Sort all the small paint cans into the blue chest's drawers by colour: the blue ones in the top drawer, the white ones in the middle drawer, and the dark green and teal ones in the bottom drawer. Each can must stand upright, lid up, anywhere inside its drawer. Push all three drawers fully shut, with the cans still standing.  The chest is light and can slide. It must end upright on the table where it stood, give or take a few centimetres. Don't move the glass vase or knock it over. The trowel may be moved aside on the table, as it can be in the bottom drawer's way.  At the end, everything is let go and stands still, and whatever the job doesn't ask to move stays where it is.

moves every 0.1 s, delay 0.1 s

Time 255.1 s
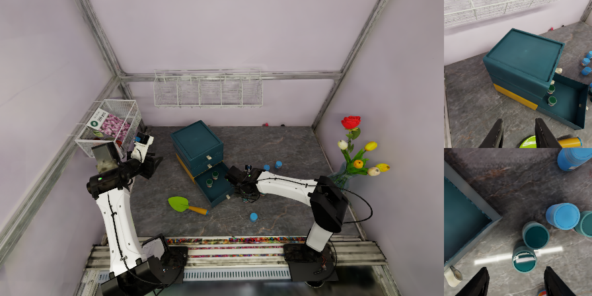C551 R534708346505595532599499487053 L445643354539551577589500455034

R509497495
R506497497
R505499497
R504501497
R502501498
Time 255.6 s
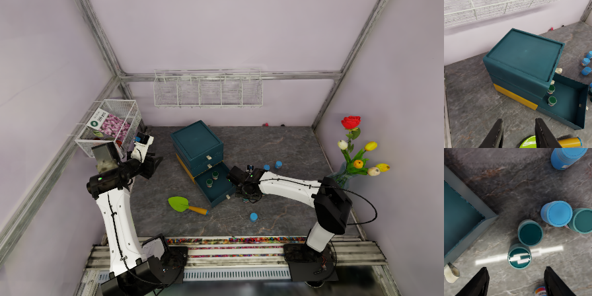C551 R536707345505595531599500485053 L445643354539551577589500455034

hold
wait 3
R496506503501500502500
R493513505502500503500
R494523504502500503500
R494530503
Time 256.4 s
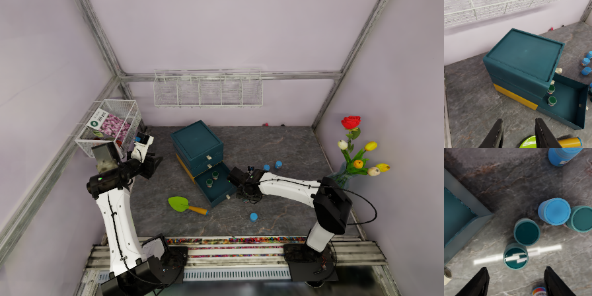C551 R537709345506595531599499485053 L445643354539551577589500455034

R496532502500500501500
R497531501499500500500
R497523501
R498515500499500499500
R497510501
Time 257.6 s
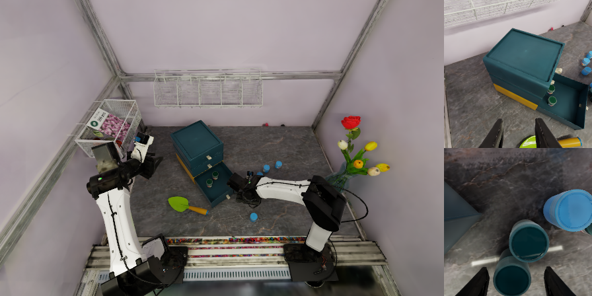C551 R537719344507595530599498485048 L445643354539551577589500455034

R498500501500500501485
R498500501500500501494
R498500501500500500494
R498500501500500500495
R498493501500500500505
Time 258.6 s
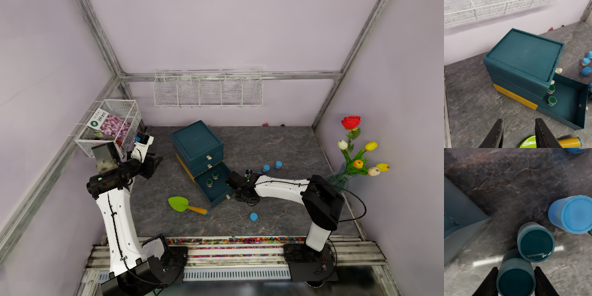C551 R536715345506595530599498485032 L445643354539551577589500455034

R482453490500481498500
R472446485500473497500
R457443487500465498500
R448444489500460499500
R443463497499458498500
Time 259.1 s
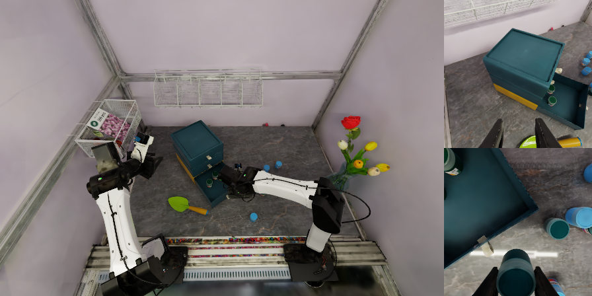C551 R522698343496594533599500510032 L445643354539551577589500455034

R441485502498458496500
R447507506498463495500
R452517509498467497500
R466526508499476498500
R474529508500484500500
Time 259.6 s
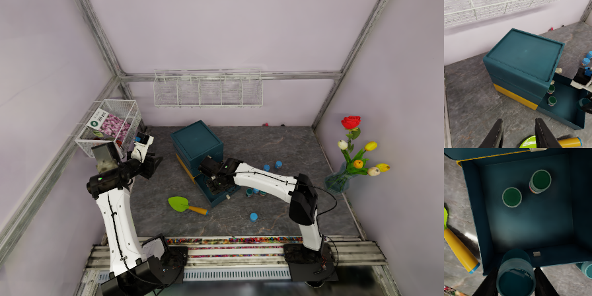C551 R500695347485595528586499550032 L445643354539551577589500455034

R486525505500491501500
R493519503500495500500
R498511501500497500500
R499506501
R500504500
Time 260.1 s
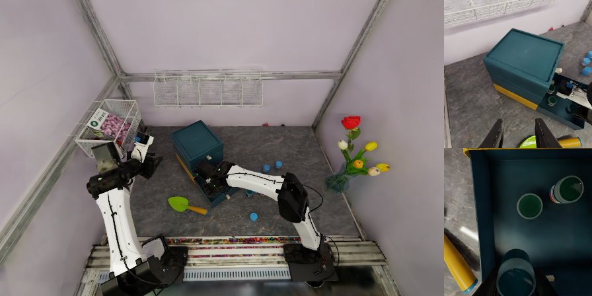C551 R495704348484595525581498558032 L445643354539551577589500455034

R501503500
R501503500
R501503500
R501502500
hold
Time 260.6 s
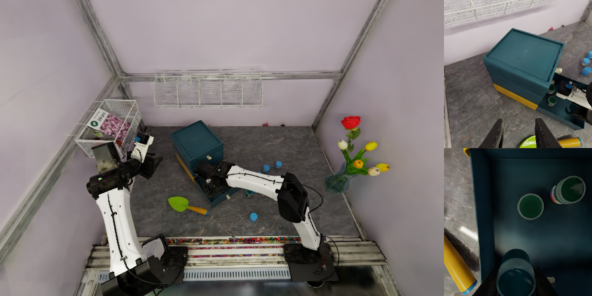C551 R495704348484595525581498559032 L445643354539551577589500455034

hold
hold
hold
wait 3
R497506504501499502500
R494512509501499503500
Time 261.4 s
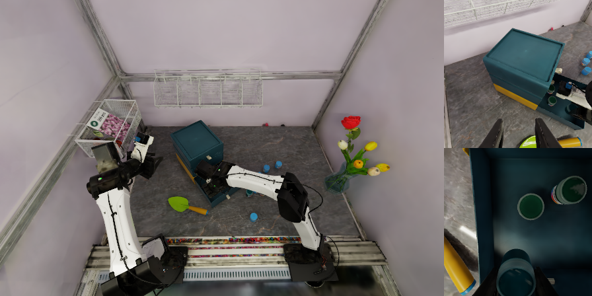C551 R495705348483595525580498559032 L445643354539551577589500455034

R493522511
R491528512
R493530509500499500500
R494527506
R496515503
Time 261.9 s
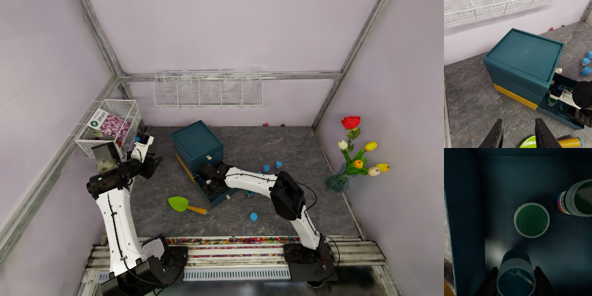C551 R494714351483595525580499560032 L445643354539551577589500455034

R497506501500500500500
R498500501
R498499501
R498499501
R498499501
R498499501
R498499501
R497498501500500501517
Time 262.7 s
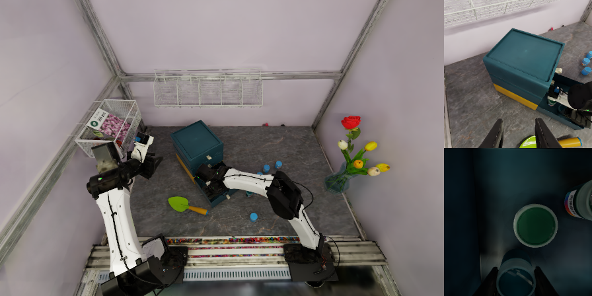C551 R494717351483596524580499560032 L445643354539551577589500455034

R498498501500500501517
R499499500500500500511
hold
hold
hold
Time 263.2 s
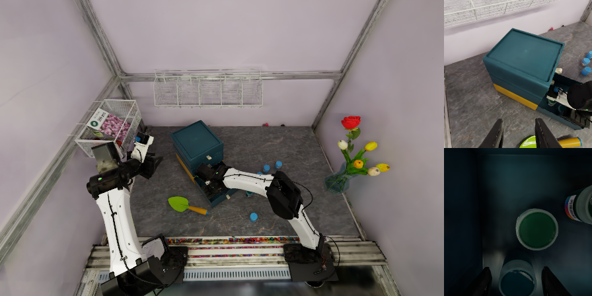C551 R493717352482595525580499560048 L445643354539551577589500455034

R502494499
R502487499
R501474499
R501464499
R505462496501497501506
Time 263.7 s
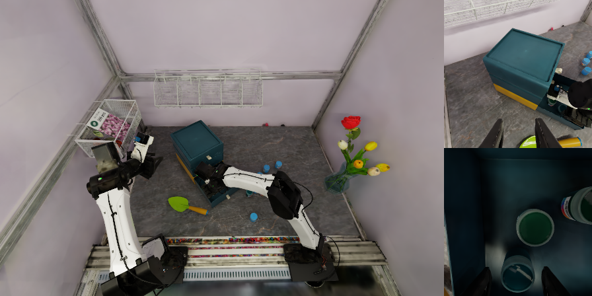C551 R493713352483595524580499560048 L445643354539551577589500455034

R510464492502494501506
R522459483503488502500
R530448476504483503500
R545449474502482502500
R555456477499483500500
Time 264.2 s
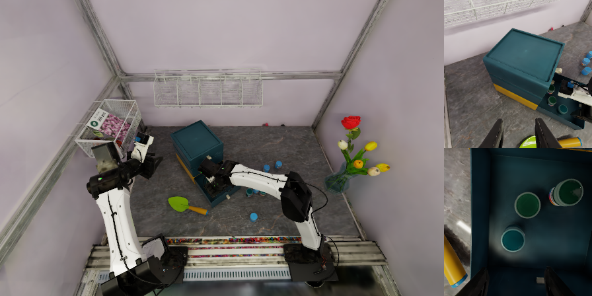C551 R499702348480595523574499568054 L445643354539551577589500455034

R570478486494488494500
R580497494490491489500
R580511503491495491500
R577515507494497494500
R571515512501499501500
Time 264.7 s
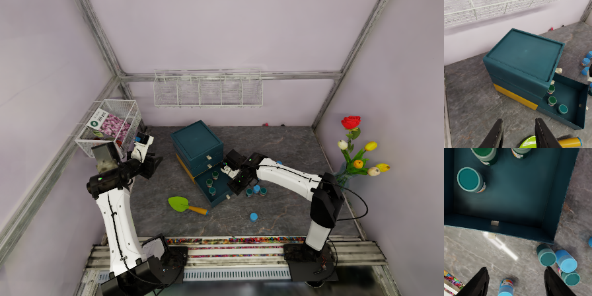C551 R527697348487598515568498573054 L445643354539551577589500455034

R565513518508501508500
R555512517511502511500
R545511516513503512500
R529509510510502509500
R519508504507501507500
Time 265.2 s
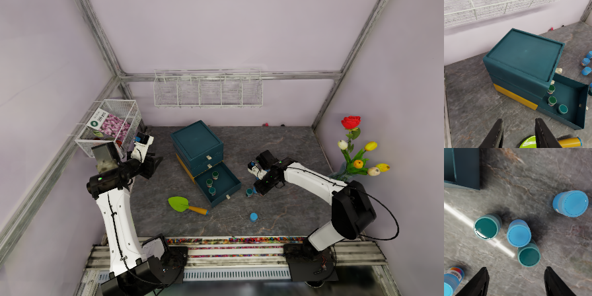C551 R556706352486597518575499566054 L445643354539551577589500455034

R506502503505499505500
R500498501504498504500
R497495501504498504500
R497495499503498503500
R498495498503498503500
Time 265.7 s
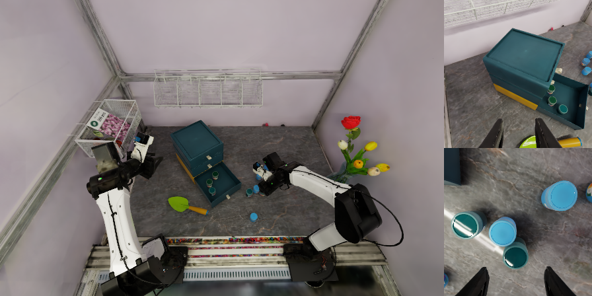C551 R559709353483596521576499565054 L445643354539551577589500455034

R499495498502499503500
R499496498502499502500
R499498499
hold
hold
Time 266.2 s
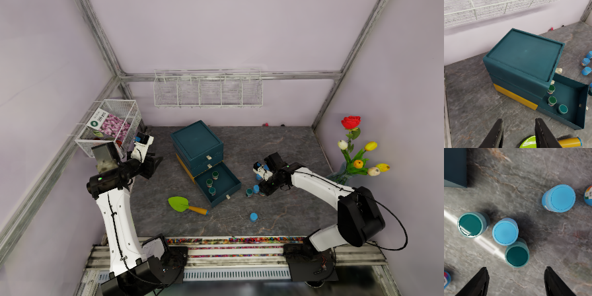C551 R559707353481595523576499566054 L445643354539551577589500455034

hold
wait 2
R498506504502500501500
R496512507503500502500
R496521507503500502500
R497528506
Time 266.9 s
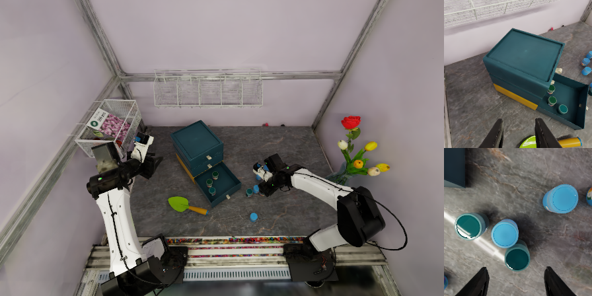C551 R558709353480595525575499566054 L445643354539551577589500455034

R499531503500500500500
R500530501498500499500
R500519501
R500511501499500499500
R501507501
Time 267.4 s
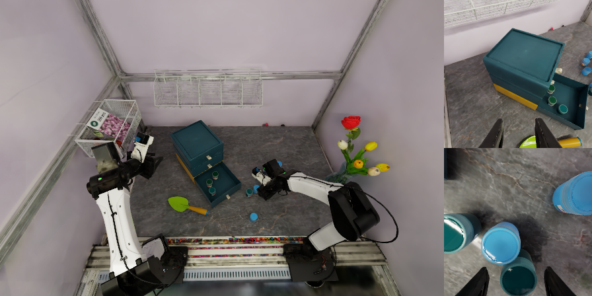C551 R558718353480595524575499566054 L445643354539551577589500455034

R501506500
R501506500
R501506499
R501506499
R501506499
R501506499498500499473
R501504500499500499473
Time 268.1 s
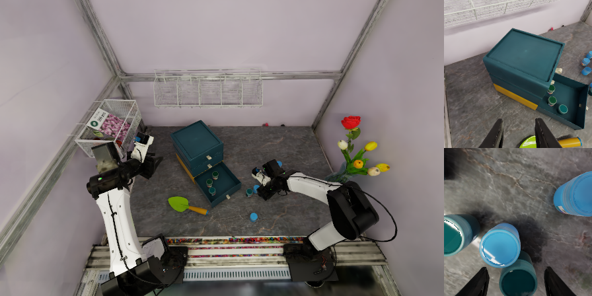C551 R558719353480595524575499566048 L445643354539551577589500455034

R501501501499500500484
R501500501500500500495
R500500501500500500495
R501500501500500500495
R500493502500501500505
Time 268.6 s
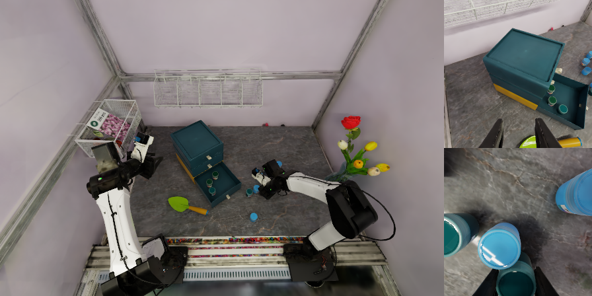C551 R558719353480595523575500566032 L445643354539551577589500455034

R499486503501501500500
R500471504
R501458504502502501500
R503450499501504500500
R506448493499506499500
R491447497499507499500
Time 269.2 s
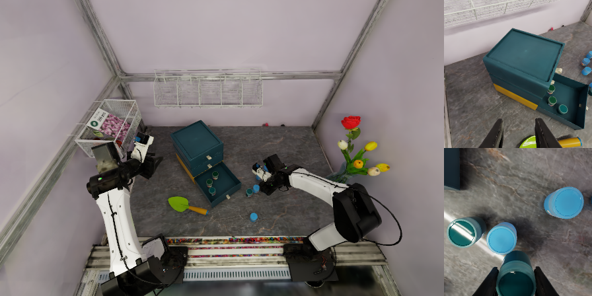C551 R558709354479595524576500565032 L445643354539551577589500455034

R477447502499507499500
R456448509500506500500
R445455512500506500500
R438475509498507498500
R435489506498508498500
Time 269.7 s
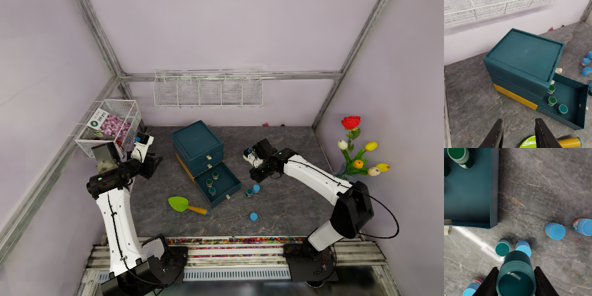C551 R541689360477593527578500563032 L445643354539551577589500455034

R436511503498507498500
R438525503499507499500
R455535503500506499500
R467536507502504500500
R483525507503503500500
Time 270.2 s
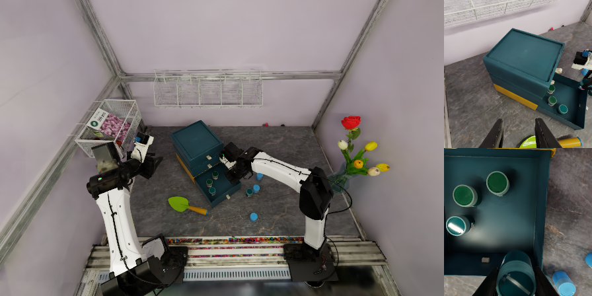C551 R517699360481596522578501562032 L445643354539551577589500455034

R493516505503503500500
R498508503502503499500
R500504502502502499500
hold
hold
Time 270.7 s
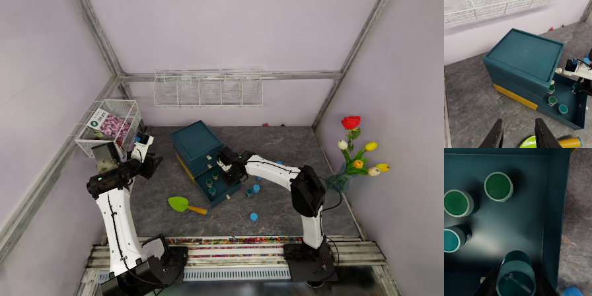C551 R514705361482596522579501561032 L445643354539551577589500455034

hold
hold
hold
hold
hold
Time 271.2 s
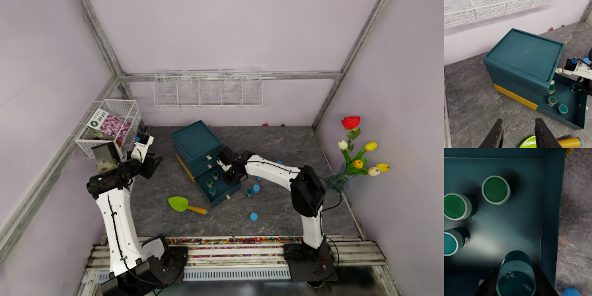C551 R514705362482595524580499560032 L445643354539551577589500455034

R499499498
R499499498
hold
hold
hold
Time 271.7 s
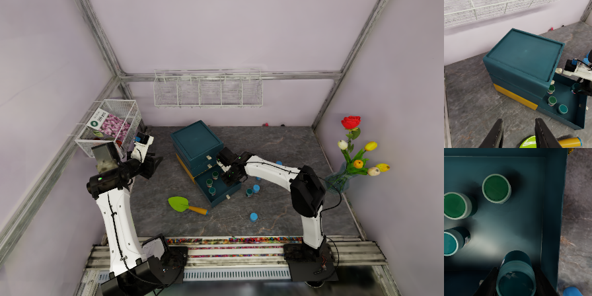C551 R514705362483595525580499560032 L445643354539551577589500455034

R500498500
R497504504501500502500
R493510508502501502500
R492520510
R491529512
R494533509
R497530507499501499500
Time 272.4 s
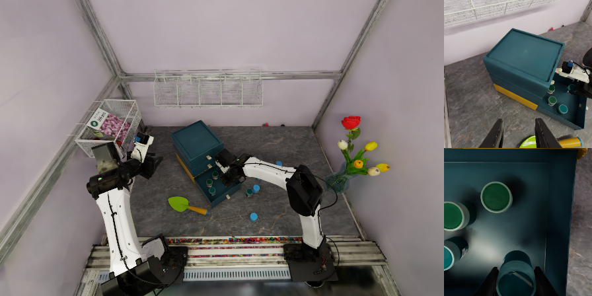C551 R512711364482595526580499560032 L445643354539551577589500455034

R499518505
R499508504499501500500
R500504503
R501504503
R501504503
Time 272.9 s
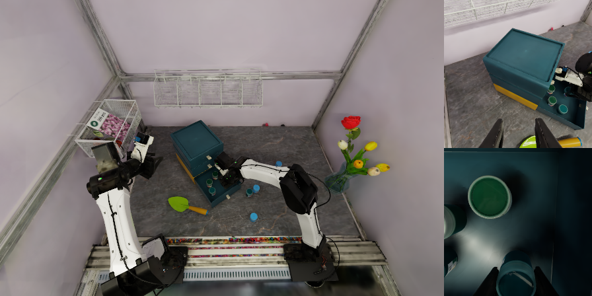C551 R512716364483595525580499560032 L445643354539551577589500455034

R500503502
R500503502
R499501502
R499498502500500501517
R499497502500500501517
R499498502500500501511
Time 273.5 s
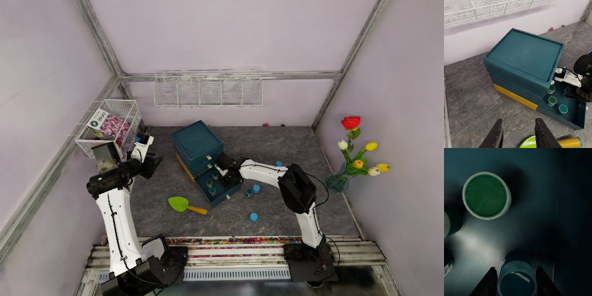C551 R512717364483595525580499559042 L445643354539551577589500455034

hold
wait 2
R501492499
R501485498
R501464497500497499500
R502446496500495499500
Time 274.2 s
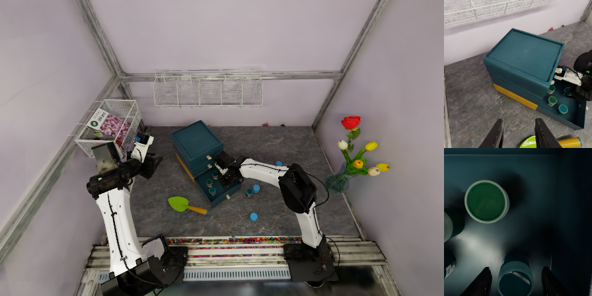C551 R511715365483595525581499559048 L445643354539551577589500455034

R511437491501484501506
R522437485502474502506
R540448477503460504500
R550461473504450505500
R549483467504442505500
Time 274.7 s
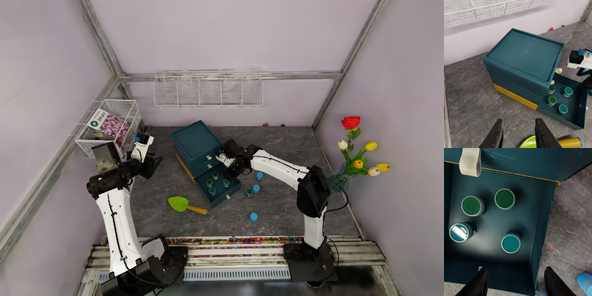C551 R517695364473594523565500576053 L445643354539551577589500455034

R538496465504437506500
R530511465505436507500
R527520466506436508500
R524527472504449507500
R518529478503461507500
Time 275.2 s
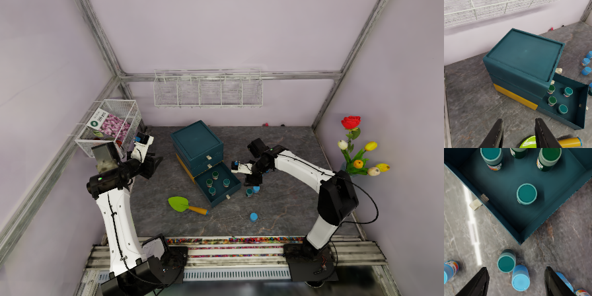C551 R536698356461592502506500600053 L445643354539551577589500455034

R509525482500476505500
R504523484498487503500
R501516488497493503500
R500510489497496502500
R499505491497497502500
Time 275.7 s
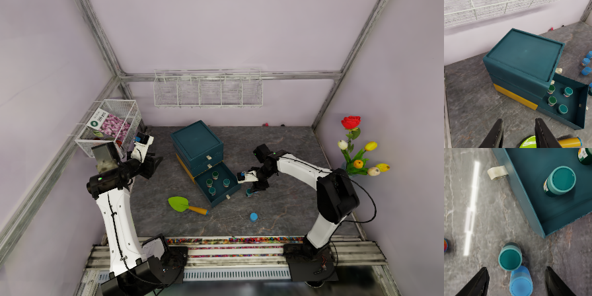C551 R540706352459591495483498599053 L445643354539551577589500455034

R499504490497498502500
R500504490497498502500
R500505489496498501500
R500503491497498501500
R500501494
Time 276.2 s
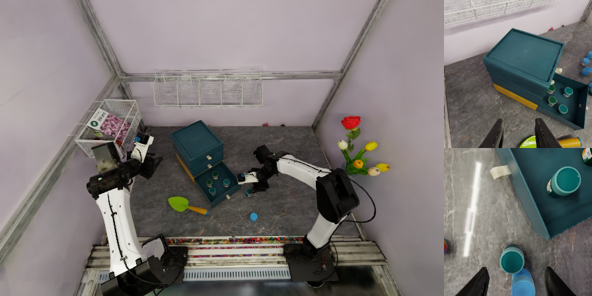C551 R540707352457590493482498598053 L445643354539551577589500455034

R500501495
R501500496
hold
hold
hold
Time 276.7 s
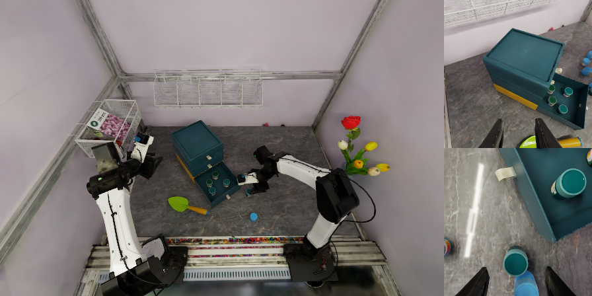C551 R540707350457590492481500598053 L445643354539551577589500455034

hold
hold
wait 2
R498505504502500501500
R496512507503500502500
R496522507503500502500
